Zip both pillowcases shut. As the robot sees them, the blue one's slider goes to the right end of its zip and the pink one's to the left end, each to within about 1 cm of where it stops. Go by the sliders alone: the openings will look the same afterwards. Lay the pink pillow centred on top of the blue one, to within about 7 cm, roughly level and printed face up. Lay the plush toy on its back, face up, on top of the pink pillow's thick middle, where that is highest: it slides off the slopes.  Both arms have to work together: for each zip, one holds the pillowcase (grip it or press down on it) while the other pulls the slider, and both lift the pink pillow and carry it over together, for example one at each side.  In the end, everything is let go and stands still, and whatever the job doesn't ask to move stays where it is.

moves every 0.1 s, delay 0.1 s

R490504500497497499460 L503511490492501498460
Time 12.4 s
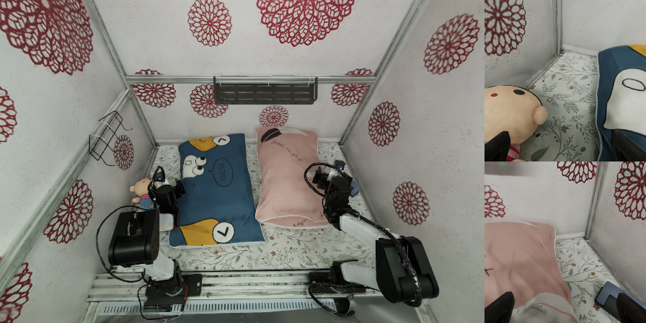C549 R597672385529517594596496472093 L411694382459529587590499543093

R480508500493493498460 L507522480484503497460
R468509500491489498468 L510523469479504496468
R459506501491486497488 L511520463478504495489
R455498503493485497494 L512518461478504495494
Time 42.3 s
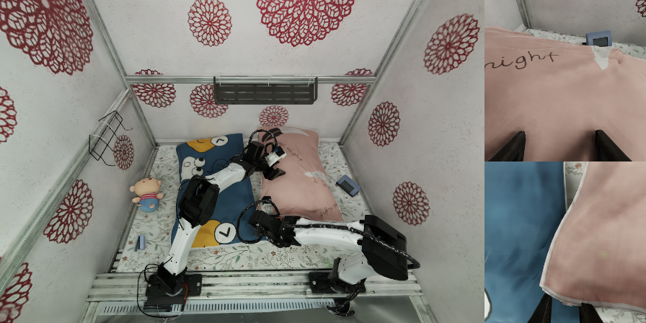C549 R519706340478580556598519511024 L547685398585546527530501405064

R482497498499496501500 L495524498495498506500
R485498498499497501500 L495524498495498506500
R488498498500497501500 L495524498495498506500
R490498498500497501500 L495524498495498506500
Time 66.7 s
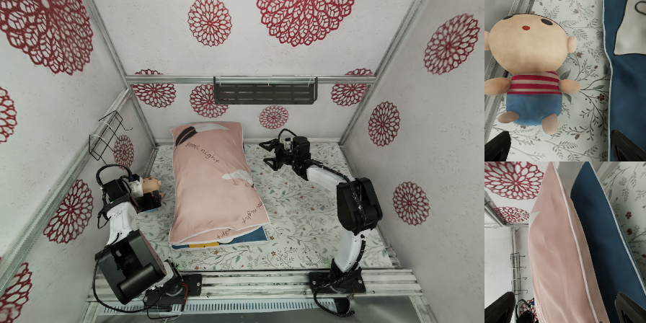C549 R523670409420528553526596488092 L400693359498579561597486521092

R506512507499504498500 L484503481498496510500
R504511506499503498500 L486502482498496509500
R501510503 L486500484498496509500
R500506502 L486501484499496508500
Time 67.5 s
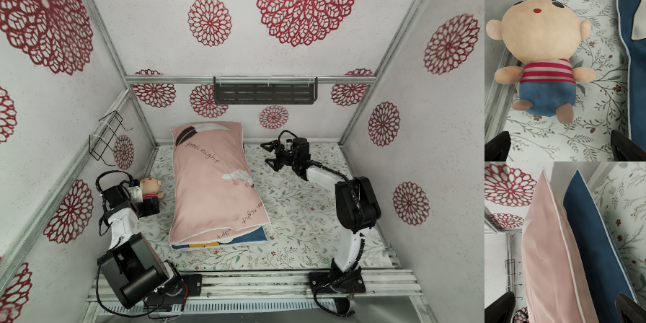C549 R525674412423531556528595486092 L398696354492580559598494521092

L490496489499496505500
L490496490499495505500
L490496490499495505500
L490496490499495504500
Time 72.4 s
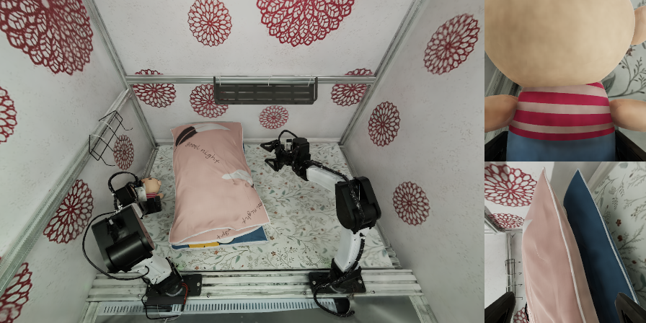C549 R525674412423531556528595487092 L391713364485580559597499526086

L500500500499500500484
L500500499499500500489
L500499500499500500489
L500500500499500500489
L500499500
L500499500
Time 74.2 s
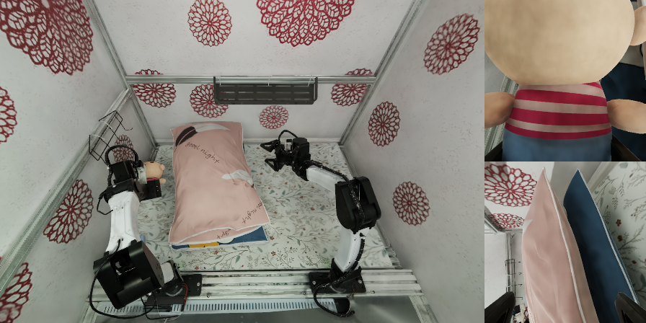C549 R525674412423531556528595487092 L406675361489583555597498523074

L512433497506501501490
L506428502510501503490
L502449502508500503490
L501475501504500501490
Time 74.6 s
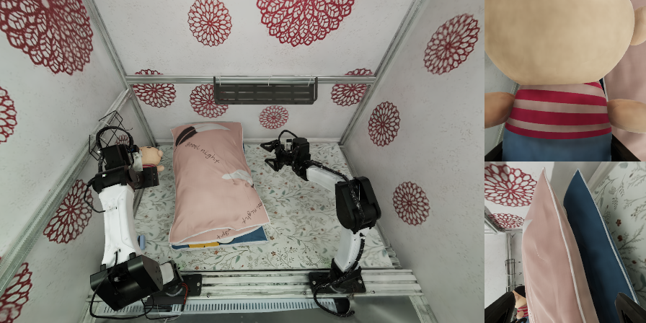C549 R525674412423531556528595487092 L409653362488578561598499521074

L501498499
hold
L499497502
L499494503504500501490
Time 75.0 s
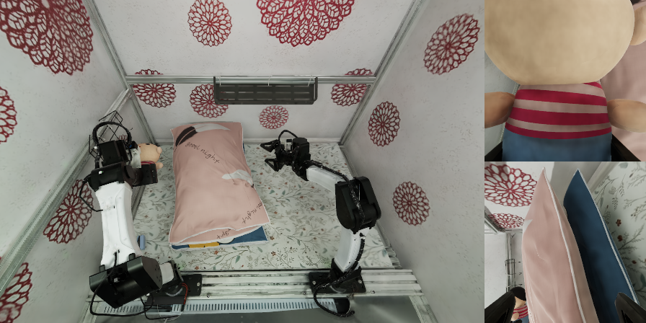C549 R525674412423531556528595487092 L410651361488579560598499521074

L499493503504500501490
L499494503504500501490
L499494503504500501490
L499494502503500501490
L500496501
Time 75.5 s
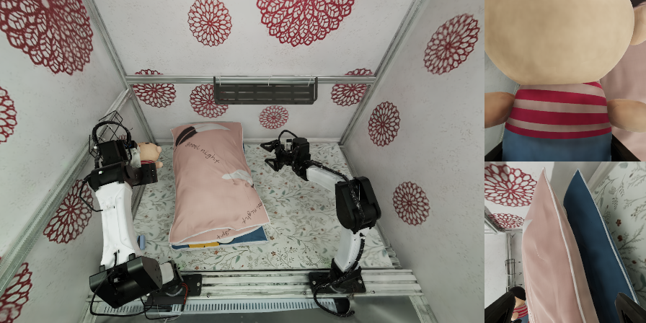C549 R525674412423531556528595487092 L409651362488578562598499521074

hold
hold
hold
hold
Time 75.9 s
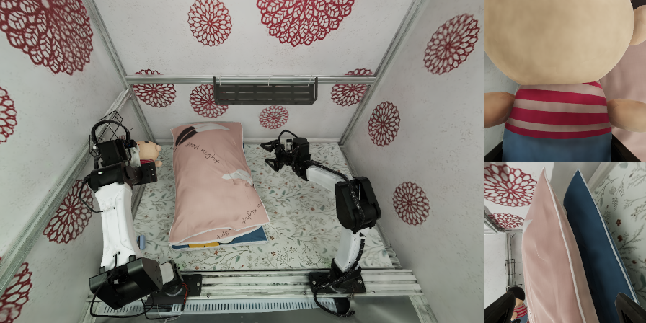C549 R525674412423531556528595487092 L409650362487577563598499521074

hold
L506500503500497499490
L512500508500494499490
L523499513500495500490
L528498517500495500490
L530497519500495500490
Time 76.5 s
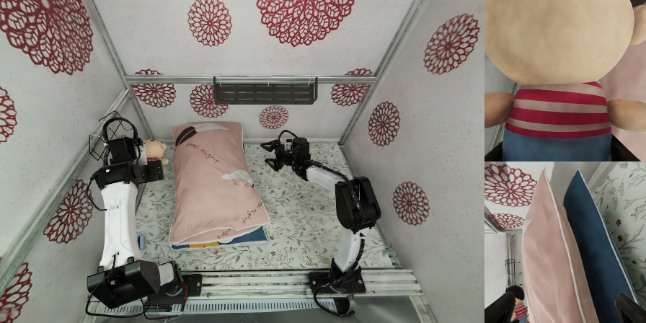C549 R525674412423531556528595487092 L416649364488577563598497521074

L529497522500495500490
L528496523501494501490
L528496523501495501490
L529495523501495501490
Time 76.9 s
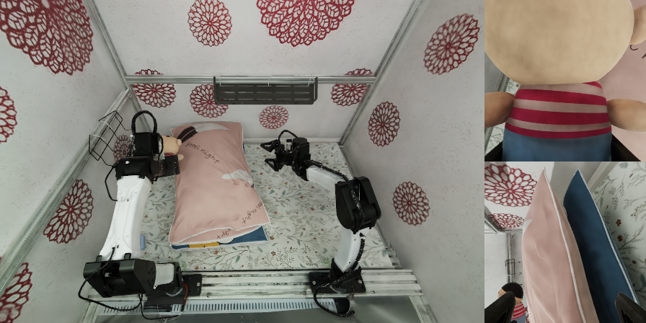C549 R525674412423531556528595487092 L429649370490577563598496520074

L529495523501495501490
L530496523501495502490
L530498522500495502490
L529500521499495502490
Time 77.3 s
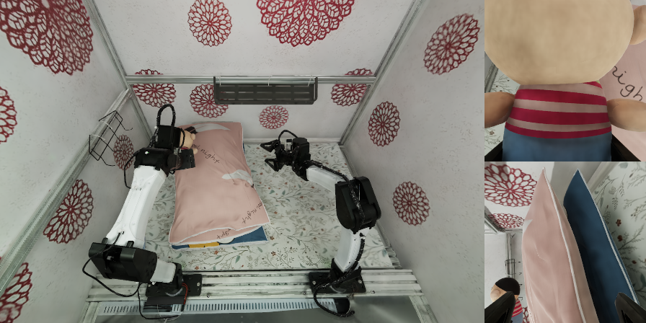C549 R525674412423531556528595487092 L442648378491576564598496519074

L529502520499495503490
L528503520499495503490
L527503519499496503490
L516502514499496503490
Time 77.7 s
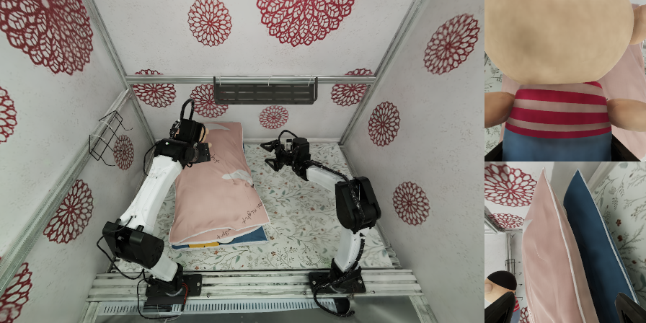C549 R525674412423531556528595487092 L455648385492575565598494518074

L511506511499496503490
L508510509500497503490
L509511510500497503490
L507510511500498503490
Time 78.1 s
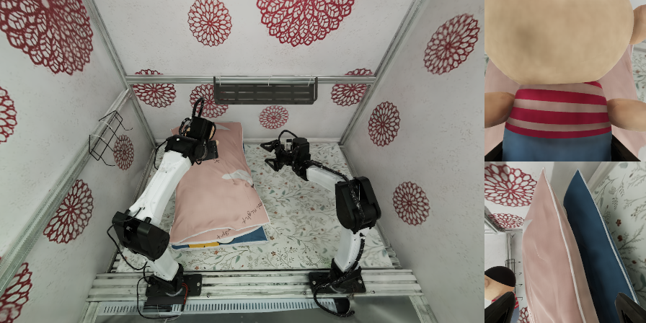C549 R525674412423531556528595487092 L461648388493575566598494518074

L501514508499498504490
L497515505498498505490
L496516502498498505490
L495516501498498505490
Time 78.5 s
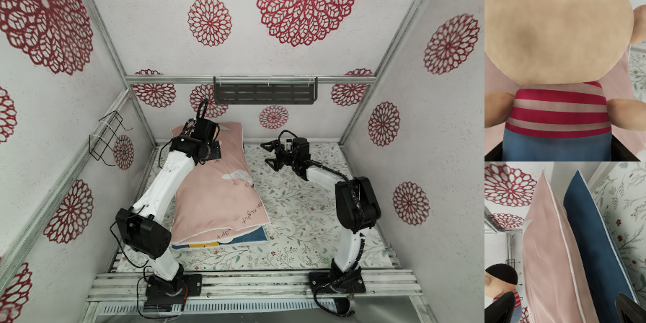C549 R525674412423531556528595487092 L463651389493575566598493518074

L496515500498498505490
L496512499498499504490
L495510499499499504490
L495509498498499504490
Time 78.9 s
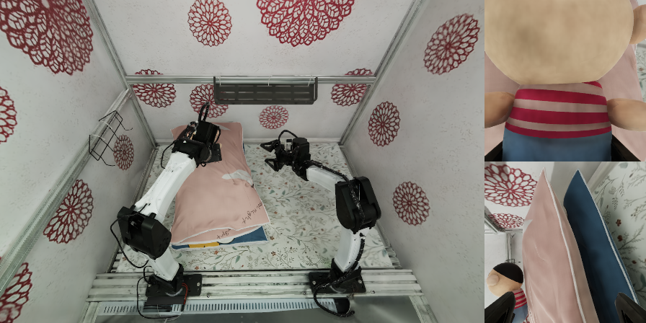C549 R525674412423531556528595487092 L463654390492576565598495518074

L495508498498499504490
L495508497497499504490
L495507497498499504490
L495507497497499504490
L495507497497499504490
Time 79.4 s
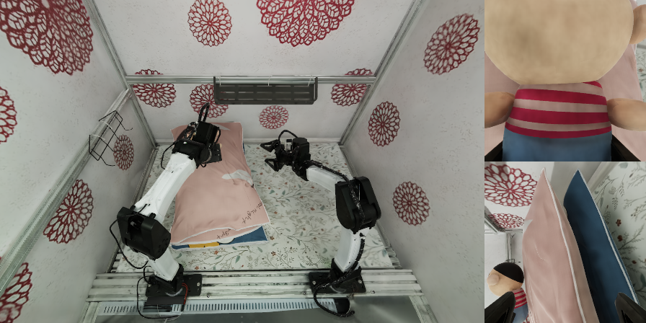C549 R525674412423531556528595486092 L463654390492575565598495519074

L495507497497499504490
L496507497497499504490
L496507497497499503490
L497507497497499502490
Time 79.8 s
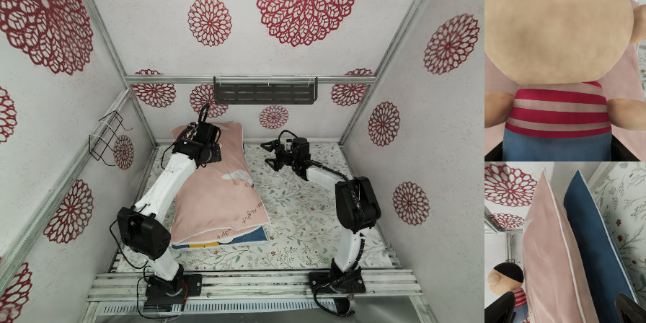C549 R525674412423531556528595486092 L462654390490575565598496519074

L498507498497500502490
L499506498
L499506498
L500506499
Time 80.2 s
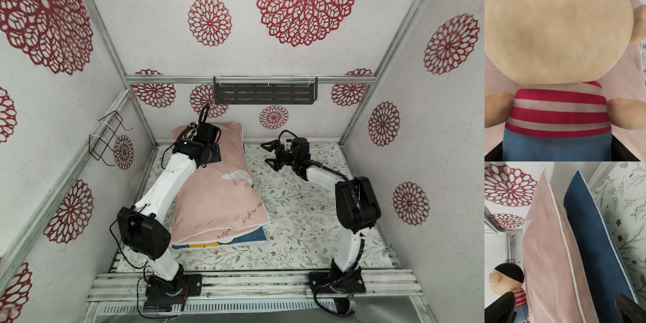C549 R525674412423531556528595486092 L462655389489575565598497520074

L500505499
L500505499
L501505499
L501504499
L501504499
L500504499
L500503499
L500503499
L501503499
L501502500
L501502500
L501502500500500500519
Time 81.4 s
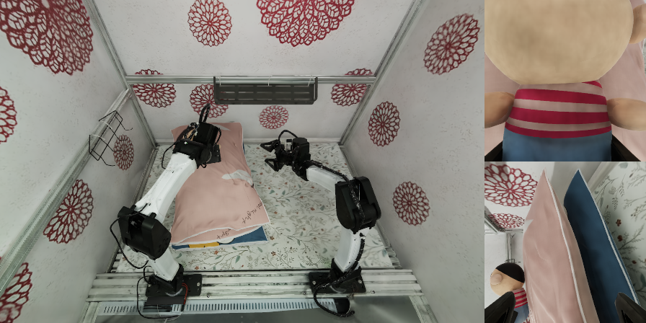C549 R525674412423531556528595486092 L462655389488576564598498520074

L501502500500500500519
L501501500500500499514
L502489504504500498500
L503481506507500496500
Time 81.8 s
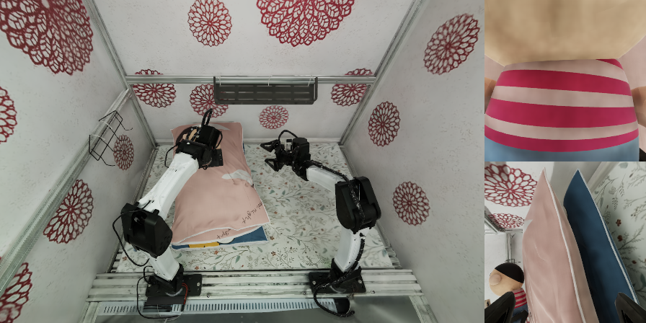C549 R525674412423531556528595486092 L461661388486580558598503520092

L503481506508500496500
L502476496506499497500
L500471485504498499500
L500464476505497499500
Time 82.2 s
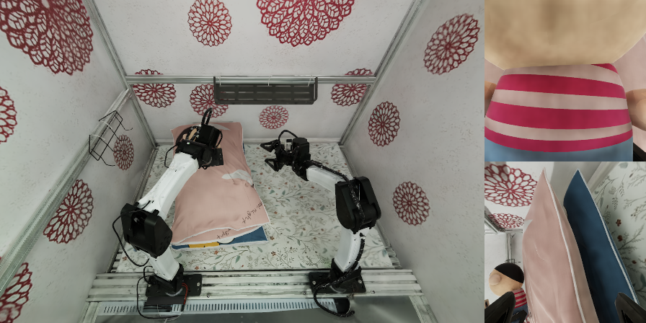C549 R525674412423531556528595486092 L462659388487579560598501519092

L499461469505496500500
L498466465507495501500
L497471464509495502500
L496479463509494503500
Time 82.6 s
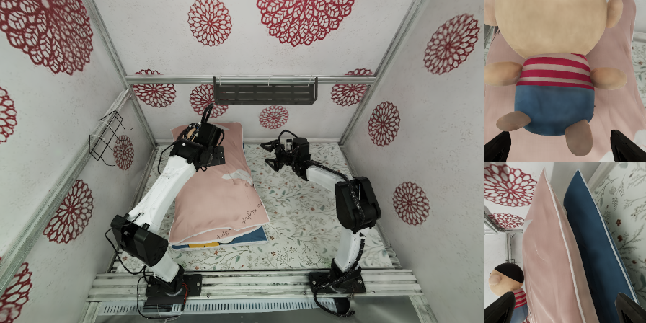C549 R525674412423531556528595486092 L465647380489575565598498519092

L493488466507494504500
L492493473505493504500
L493498479504494504500
L495499483503496503500
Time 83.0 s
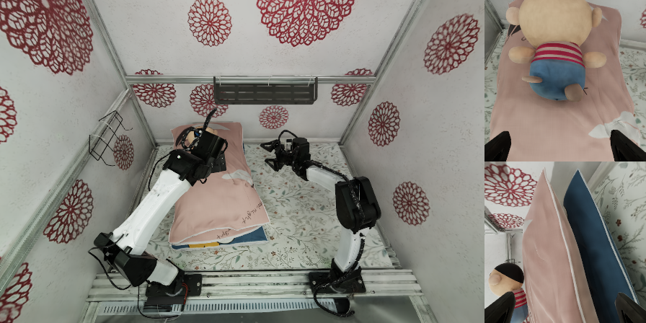C549 R525674412423531556528595486092 L466641370488569572598497519092

L496500485502497503500
L496499488502497502500
L496500489501498502500
L495502489501498502500
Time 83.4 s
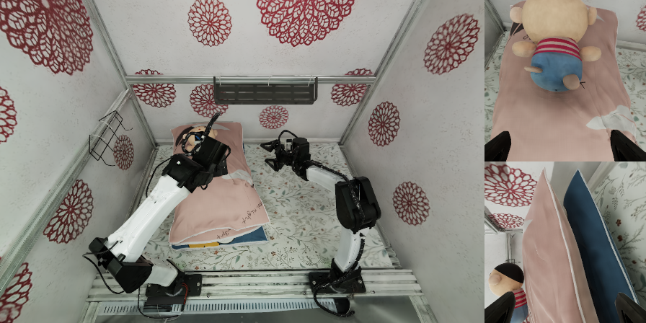C549 R525674412423531556528595486092 L468640366488567573598497518092

L495501489501498502500
L496501489501498502500
L495501493501498502500
L494502495500497503500
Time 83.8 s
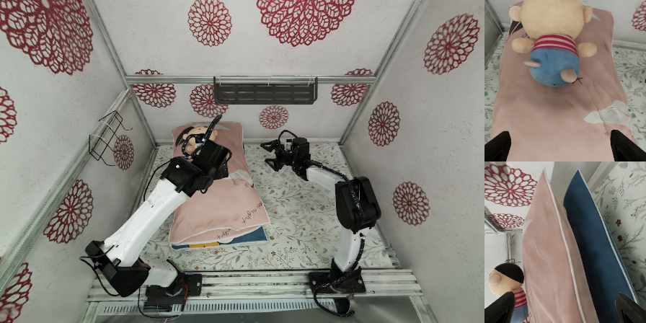C549 R525674412423531556528595486092 L469640363490566574599496517092

L493503497500497503500
L493503498500497503500
L493503498500497502500
L493503498500497502500
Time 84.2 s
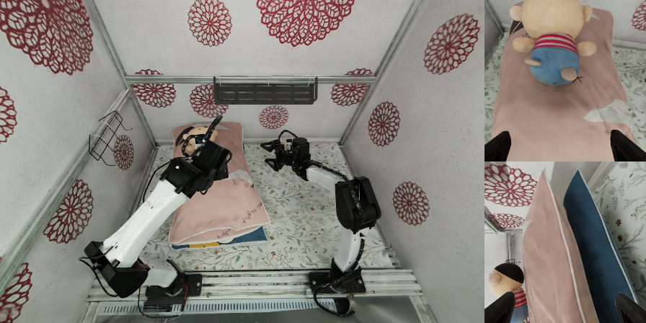C549 R525674412423531556528595486092 L469640363489566575599497517092

L494503498500497502500
L496501498
L497500499
hold
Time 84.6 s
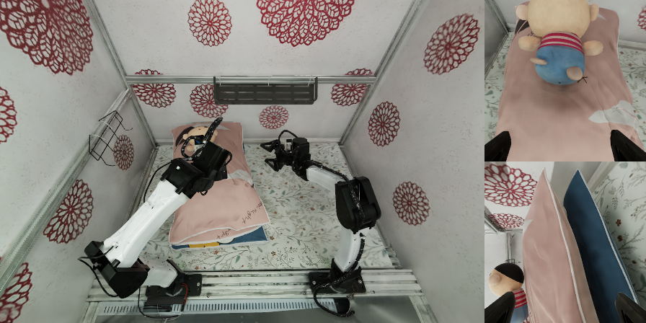C549 R525674412423531556528595486092 L467640362486566574598499519092

hold
hold
hold
hold
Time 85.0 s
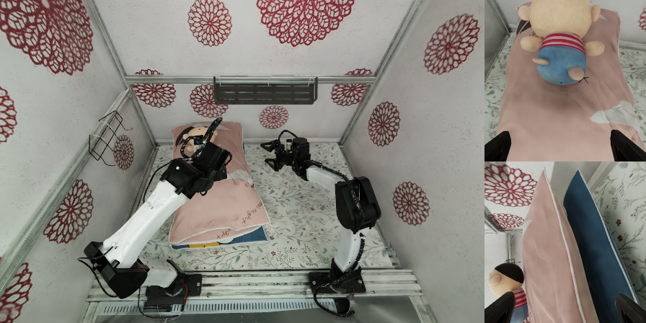C549 R525674412423531556528595486092 L467640362486565574598499520092

hold
hold
hold
hold
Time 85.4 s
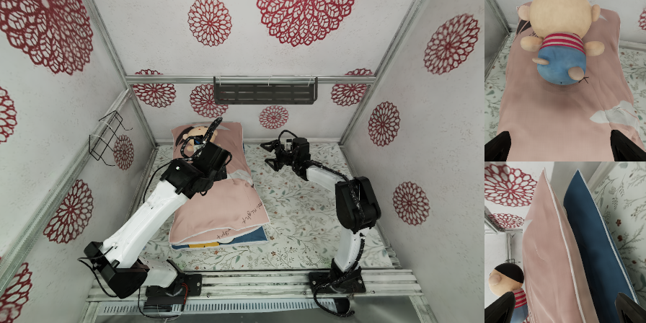C549 R525674412423531556528595486092 L467640362486565574598499520092

hold
hold
hold
hold
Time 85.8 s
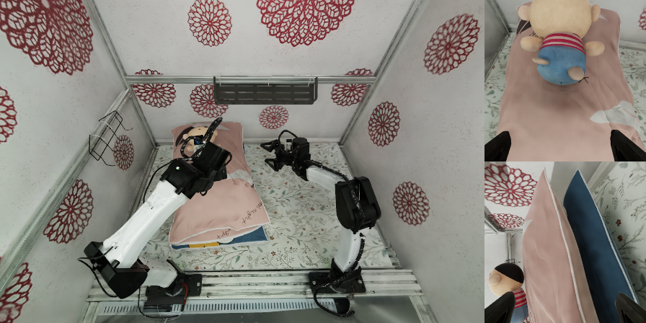C549 R525674412423531556528595486092 L467640362486565574598499520092

done
